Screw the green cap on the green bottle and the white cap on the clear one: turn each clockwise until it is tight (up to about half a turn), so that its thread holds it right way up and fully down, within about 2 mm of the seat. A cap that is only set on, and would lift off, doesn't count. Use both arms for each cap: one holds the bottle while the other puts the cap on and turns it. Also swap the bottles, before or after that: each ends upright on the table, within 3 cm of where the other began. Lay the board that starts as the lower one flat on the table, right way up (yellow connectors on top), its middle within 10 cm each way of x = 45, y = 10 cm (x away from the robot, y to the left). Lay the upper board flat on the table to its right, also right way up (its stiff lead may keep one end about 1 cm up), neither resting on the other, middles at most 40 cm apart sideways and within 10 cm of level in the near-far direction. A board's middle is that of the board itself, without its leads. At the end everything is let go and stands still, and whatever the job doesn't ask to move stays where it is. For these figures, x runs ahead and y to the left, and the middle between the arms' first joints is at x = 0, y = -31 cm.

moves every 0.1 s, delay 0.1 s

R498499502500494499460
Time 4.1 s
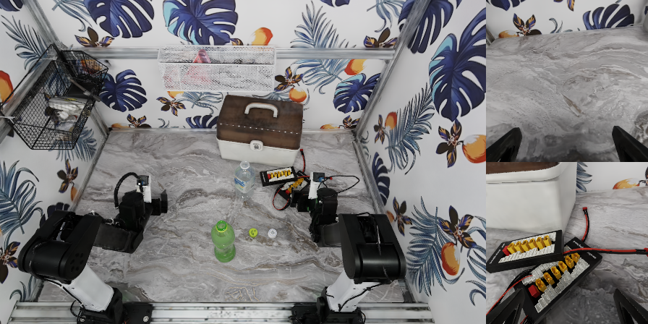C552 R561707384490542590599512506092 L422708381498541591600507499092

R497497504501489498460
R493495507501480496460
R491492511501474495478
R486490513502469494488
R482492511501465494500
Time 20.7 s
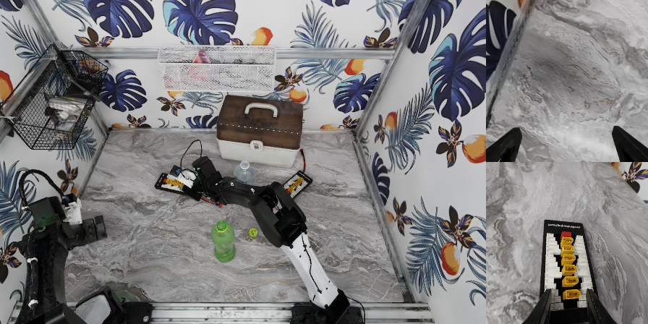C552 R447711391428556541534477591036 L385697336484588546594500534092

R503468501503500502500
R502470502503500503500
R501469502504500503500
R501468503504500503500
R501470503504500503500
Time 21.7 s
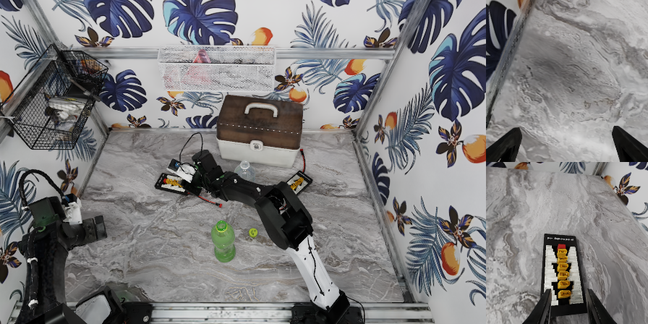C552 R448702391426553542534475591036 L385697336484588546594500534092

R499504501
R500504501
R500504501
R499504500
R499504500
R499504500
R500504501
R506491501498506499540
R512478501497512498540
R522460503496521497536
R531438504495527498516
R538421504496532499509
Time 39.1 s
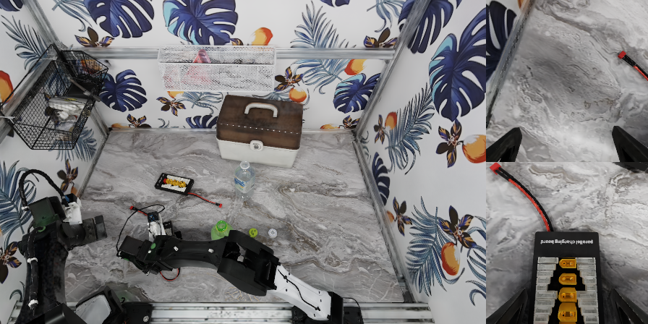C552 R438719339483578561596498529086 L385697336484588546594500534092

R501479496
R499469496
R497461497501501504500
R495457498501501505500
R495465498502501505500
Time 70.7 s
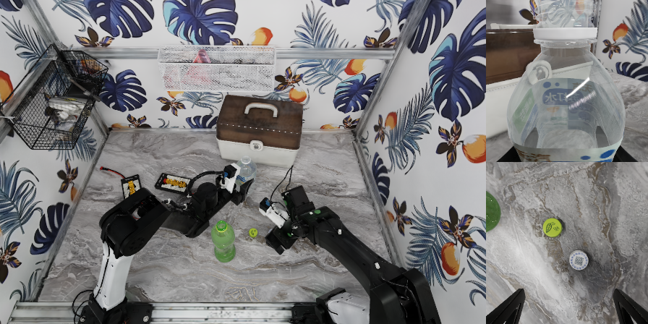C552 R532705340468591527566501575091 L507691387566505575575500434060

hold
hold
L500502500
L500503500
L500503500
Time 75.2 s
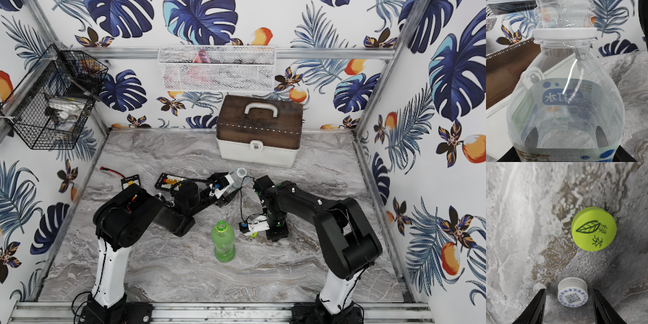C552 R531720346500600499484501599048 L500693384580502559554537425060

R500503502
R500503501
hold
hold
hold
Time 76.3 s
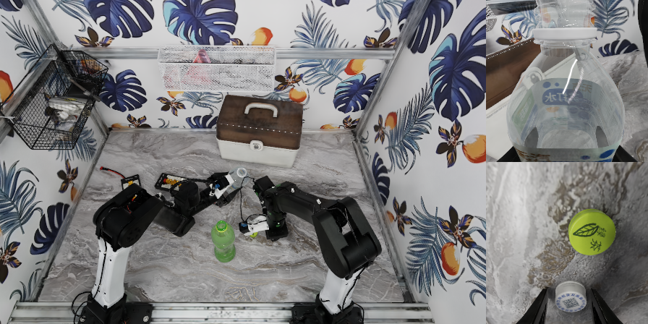C552 R530721346500600499484501599042 L500693384580502559554537425060

R500498500500500500494
R500498500500500500494
R500498500500500500494
R500498500500500500494
R500498500500500500494
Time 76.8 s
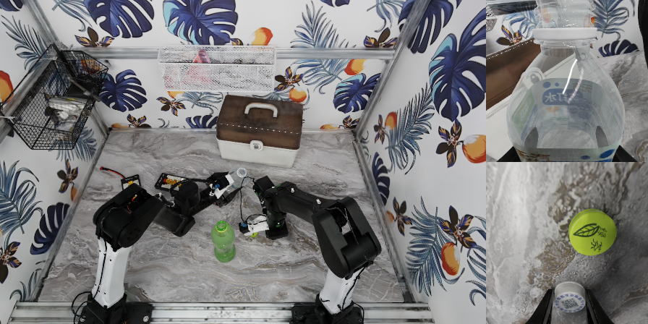C552 R530721346500600499484501599032 L500693384580502559555537425060

R500498501500500500494
R499498501500500500495
R499498501500500500495
R499494501501500500507
R499490502
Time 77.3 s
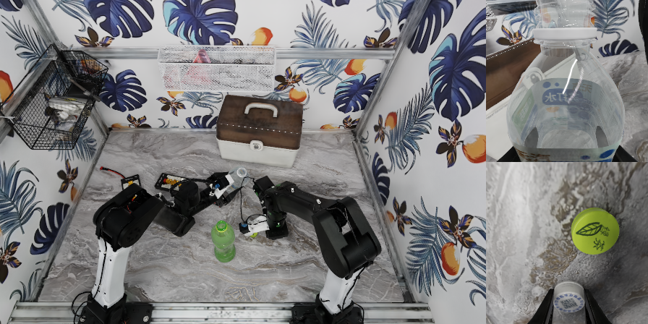C552 R531721346501600498484502599030 L500693384580502559555537425060

R499485502
R499480502
R500478502
R500478501
R501485500
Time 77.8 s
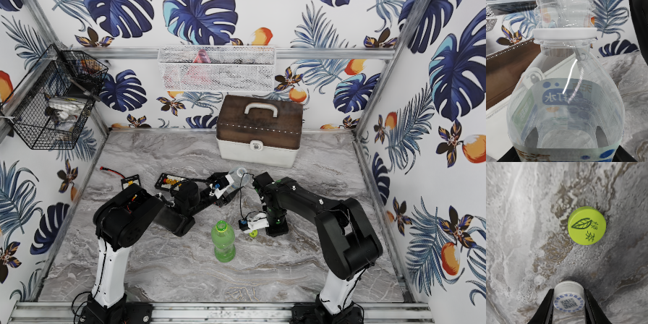C552 R530716346501600498485502599030 L500693384580502559555537425060

R501491499
R501495499
R500495501
R499495501
R499495502
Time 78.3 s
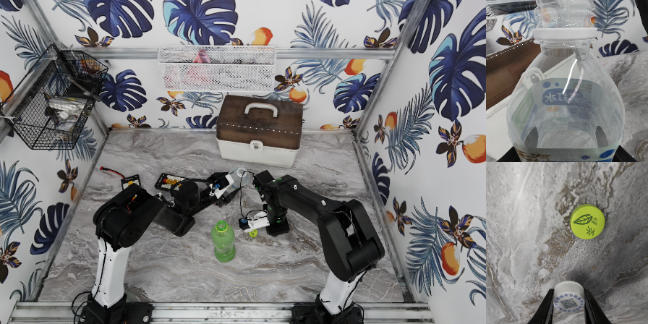C552 R531714346501600497485503599030 L500693384580502559555537425060

R499495502
R499497502
R500498501
hold
hold
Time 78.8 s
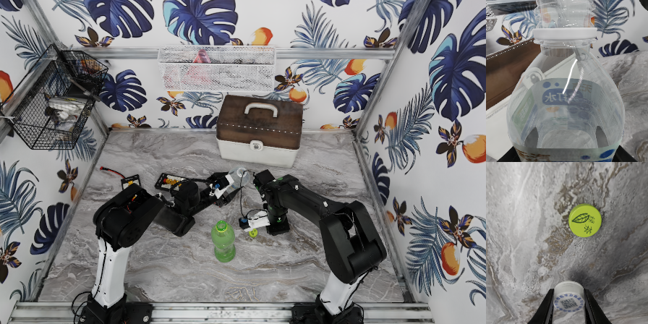C552 R531713346501600499485501599030 L500693384580502559555537425060

R498488509501497502500
R497477517502494505500
R494460527505489507500
R492453530505485508500
R488446528506481507500
R485444525507478506500
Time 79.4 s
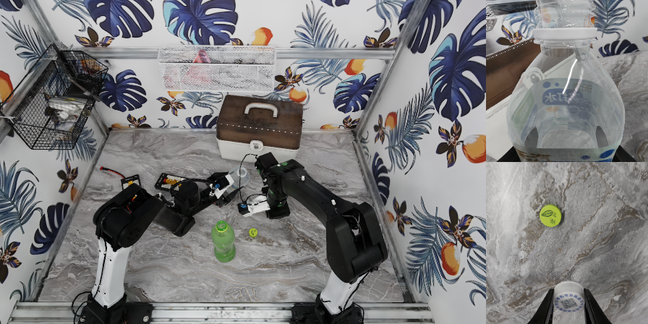C552 R528698357494599509476489597030 L500693384580502559555537425060

R481446519507476503500
R478450516507475501500
R472457517507474500500
R466461519508473499500
R468478516505477499500
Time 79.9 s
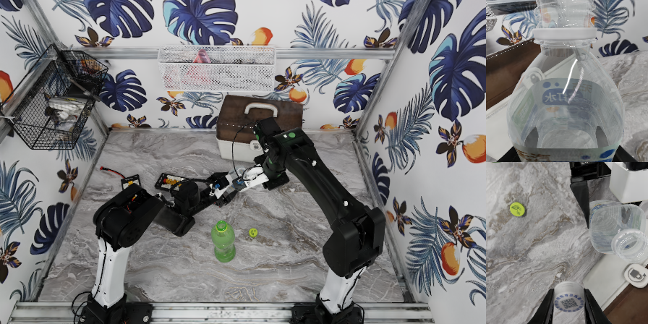C552 R519670369483595526454469583030 L500693384580502559555537425060

R474493512501482498500
R482505508498487498500
R484508507498490498500
R485507507498491500500
R486507506499493500500
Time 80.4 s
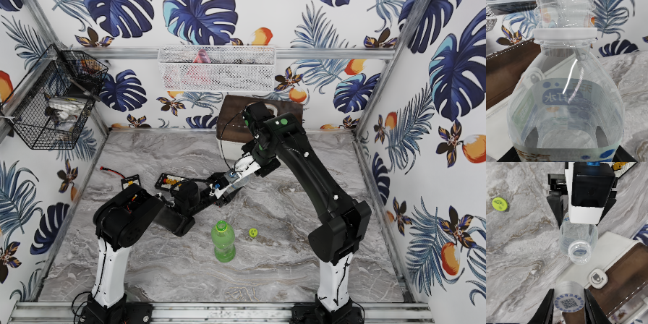C552 R512662374479593529440464572030 L500693384580502559555537425060

R486509507499494501500
R486512507498494501500
R485512509498494501500
R484512510498494501500
R486512508498495501500
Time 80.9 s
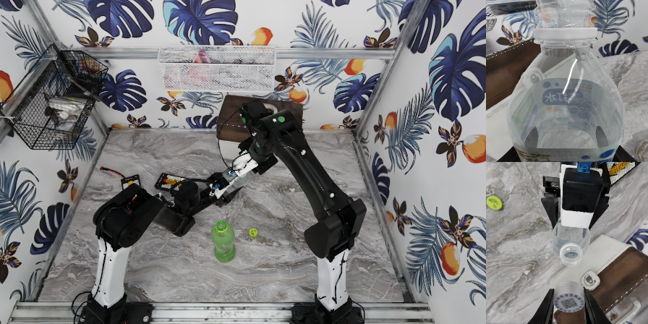C552 R509661376478593530437463568030 L500693384580502559555537425060

R489512505498496501500
R491512503498497501500
R491511503498497501500
R491512503498497500500
R491512502497497500500
R493511502497497500500
R495509502
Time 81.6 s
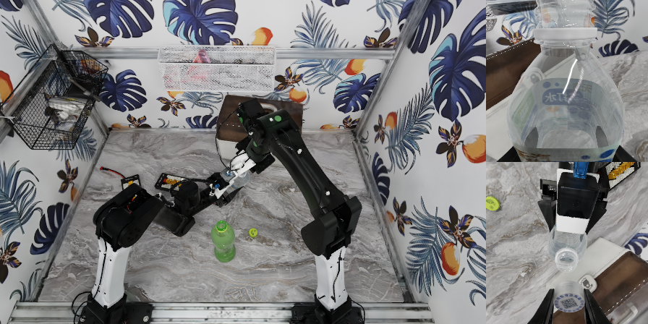C552 R507663377477593528435464567030 L500693384580502559555537425060

R498502502
R499498501
R500498501
R500498501
R500498502
R500498502
R501498501
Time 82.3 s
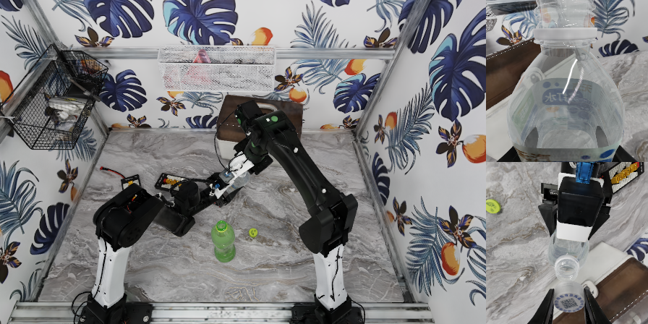C552 R506665377476594526434465566030 L500693384580502559555537425060

R501501500
hold
R501502500
hold
R500503499
R499505497
R498507496
R497507494
R495503495
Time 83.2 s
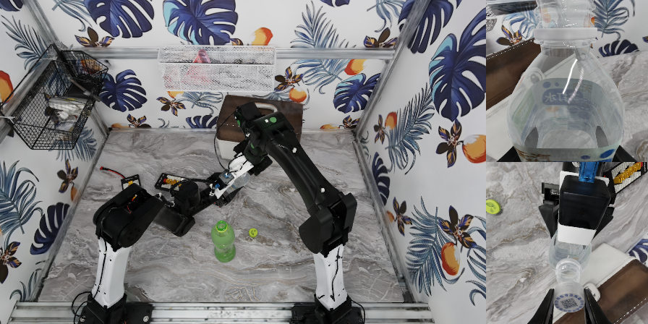C552 R506668377477594524434467567030 L500693384580502559555537425060

R495500495503501501500
R497497497503501502500 L500497500
R500497499503502502500 L500497500
R500496500503502502500 L500496500
R500499499502502501500 L499496500
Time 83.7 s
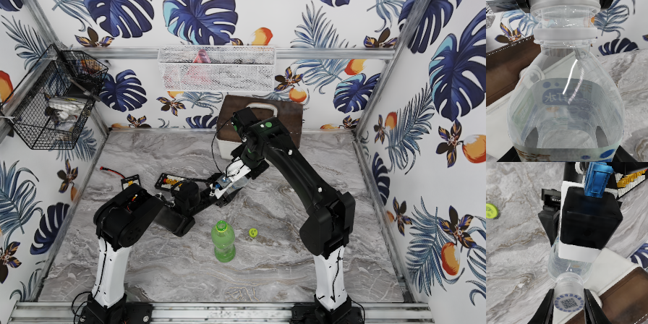C552 R504671377477594525433466566030 L500694384580503560555536424060

R500500499 L500496500
R500501499 L500496499
R500500498 L501495499
R501499497 L501495498
R501499497 L501494498
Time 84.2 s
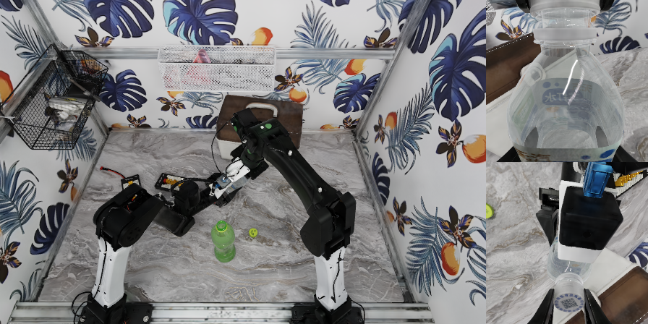C552 R504672377476594526433465566030 L499695385580504560555536425060

R501499497 L501494499
R501499497 L500495499
R501499497 L500495499
R501499497 L500495499
R501499497 L500495499
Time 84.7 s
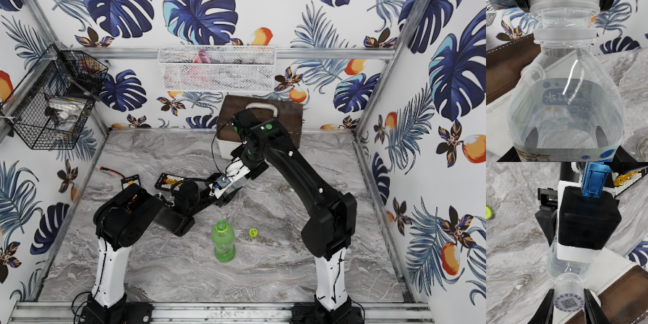C552 R504671377476593527434464566030 L499694385580504560555536425060

R501500498 L500497499
L500497499
L501498499
L500498499
hold
hold
L501498499
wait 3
R500501500502501498500
R500501500503502496500
R500503501503502496500
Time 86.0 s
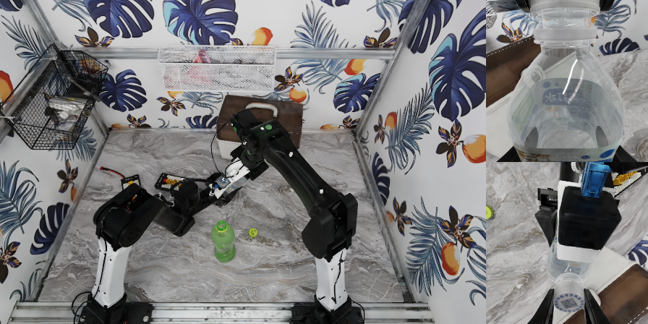C552 R504671377477593528434464566030 L499694384580503560555536425060

R499505502502501498500 L499498501
R499507503 L499498501
R498509504 L499498501
R498508504497513504500 L500497501
R498507504494525508500 L500497501
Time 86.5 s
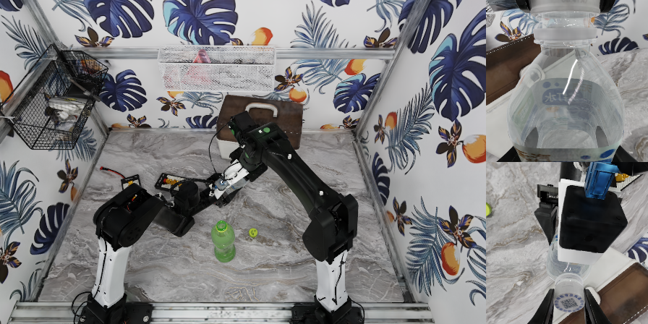C552 R504672377479593530435464566030 L499695384580504560554536424060

R499507503492535511500 L500496501
R499506503491540513500 L500496501
R499507503490542514500 L500496501
R498507503489544514500 L500496501
R499507502489544514500 L500496501
